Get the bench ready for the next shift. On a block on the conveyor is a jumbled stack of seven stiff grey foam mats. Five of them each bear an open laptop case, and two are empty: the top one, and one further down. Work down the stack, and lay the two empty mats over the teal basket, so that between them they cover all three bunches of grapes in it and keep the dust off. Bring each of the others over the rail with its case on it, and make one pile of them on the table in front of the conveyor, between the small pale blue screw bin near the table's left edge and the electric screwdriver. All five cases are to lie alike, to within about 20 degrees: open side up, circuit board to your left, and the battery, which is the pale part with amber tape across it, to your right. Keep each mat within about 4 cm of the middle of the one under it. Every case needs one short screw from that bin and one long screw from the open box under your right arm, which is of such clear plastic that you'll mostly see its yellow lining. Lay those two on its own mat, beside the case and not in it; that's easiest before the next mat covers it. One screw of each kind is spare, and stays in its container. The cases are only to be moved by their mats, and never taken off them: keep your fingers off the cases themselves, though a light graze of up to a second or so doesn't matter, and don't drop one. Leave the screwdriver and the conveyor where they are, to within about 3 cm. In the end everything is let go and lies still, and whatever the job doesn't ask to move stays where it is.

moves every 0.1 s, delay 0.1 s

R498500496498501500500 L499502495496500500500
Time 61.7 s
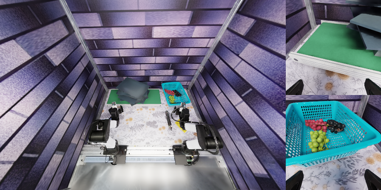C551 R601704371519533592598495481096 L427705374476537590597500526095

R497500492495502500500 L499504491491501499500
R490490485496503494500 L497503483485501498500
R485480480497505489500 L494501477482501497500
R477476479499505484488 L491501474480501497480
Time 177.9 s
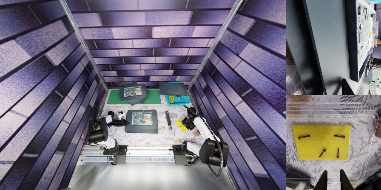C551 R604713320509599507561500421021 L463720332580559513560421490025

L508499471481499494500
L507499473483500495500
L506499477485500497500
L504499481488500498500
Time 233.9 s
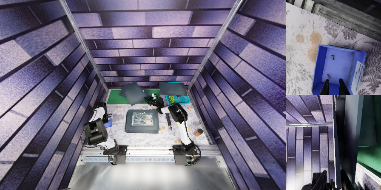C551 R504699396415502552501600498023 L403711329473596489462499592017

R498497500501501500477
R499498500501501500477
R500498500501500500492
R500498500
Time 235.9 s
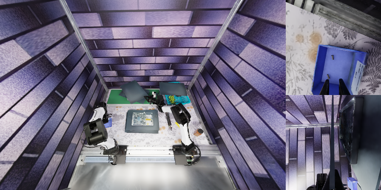C551 R503690396415504553502600497004 L403711329473596489462499592017

R500497500
hold
hold
R504497499502500501497
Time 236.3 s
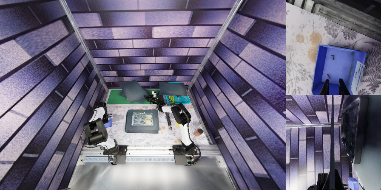C551 R503689396415503553502600497004 L403711329473596489462499592017

R507496497503501501497
R516496493502502501497
R523497488502503501497
R534498484501505501497
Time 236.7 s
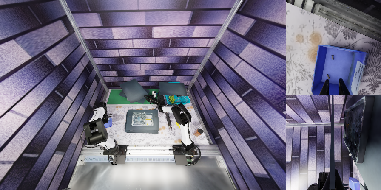C551 R504687395415501553501600500004 L403711329473596489462499592017

R542498484501507501497
R536499488501506501497
R536500488501506501497
R537502486500506500497
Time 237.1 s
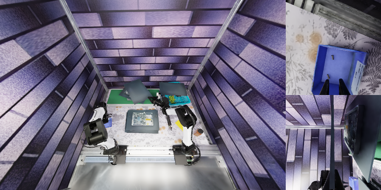C551 R515685390418499558500600502004 L403711329473596489462499592017

R541505483498507500497
R544505484498508500497
R544504485499508500497
R545507485499508500497
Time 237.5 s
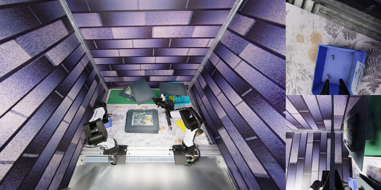C551 R527684385423499563500600502004 L403711329473596489462499592017

R546509486498508500497
R546509486498508500497
R545509486498508500497
R544509486499508500497
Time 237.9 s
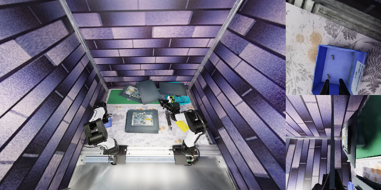C551 R545685381431499573500600502004 L403711329473596489462499592017

R543511486499508500497
R543511487499508500497
R543511488498509501497
R543510488499509501497
